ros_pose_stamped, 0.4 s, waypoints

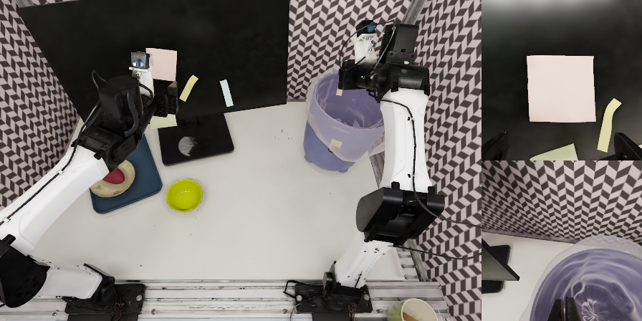R 487 -319 366, 79 22 -57, 20 -97 -9, 2. L 438 159 367, 98 -8 -20, -10 -99 -8, 91. Camera -114 -46 861, 55 -1 -84, 0 -100 1
right_pose: {position: {x: 0.4875, y: -0.3194, z: 0.3659}, orientation: {x: -0.883, y: -0.071, z: -0.457, w: 0.087}}
right_gripper: {position: 0.0016}
left_pose: {position: {x: 0.4384, y: 0.1590, z: 0.3669}, orientation: {x: -0.773, y: 0.066, z: -0.631, w: 0.000}}
left_gripper: {position: 0.0911}

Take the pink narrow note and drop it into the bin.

right_pose: {position: {x: 0.4975, y: -0.3654, z: 0.3267}, orientation: {x: -0.897, y: -0.040, z: -0.438, w: 0.037}}
right_gripper: {position: 0.0000}
left_pose: {position: {x: 0.4383, y: 0.1583, z: 0.3674}, orientation: {x: -0.771, y: 0.066, z: -0.633, w: -0.001}}
left_gripper: {position: 0.0920}
